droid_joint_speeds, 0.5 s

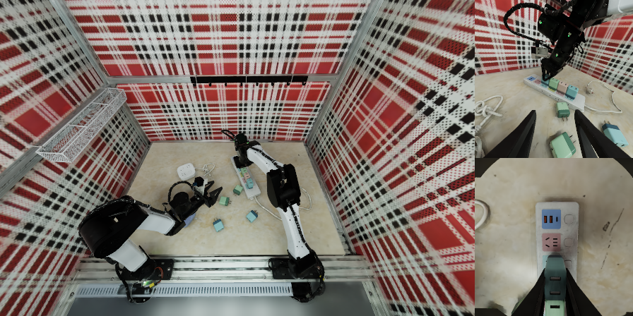R joints 24 134 116 -51 2 3, 496 -92 70, 33 11 -94, 33 -94 0, 26. L joints -38 98 21 72 5 -9, 316 37 137, 72 -68 -10, -66 -73 17, 58. Camera -53 -67 796, 64 0 -77, -1 -100 -1

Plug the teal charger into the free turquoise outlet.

[0.00, -0.07, 0.02, 0.07, 0.00, 0.00, 0.40, 0.00, 0.00, 0.00, 0.00, 0.00, 0.00, 0.39]
